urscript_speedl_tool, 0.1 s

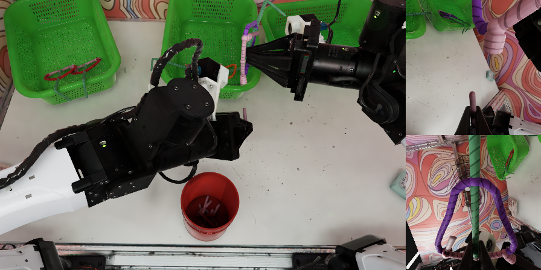R 86 335 310, -95 16 28, 10 97 -20, 7. L 84 428 233, 76 47 45, 64 -68 -36, 5. Camera 690, 3 89 45, 100 -3 0

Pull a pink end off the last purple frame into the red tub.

speedl(in_tool([0.000, 0.000, 0.000, 0.00, 0.00, 0.00]), a=5) # right
rq_move(244) # right
speedl(in_tool([0.000, 0.000, 0.000, 0.02, -0.05, -0.01]), a=5) # left
rq_move(253) # left
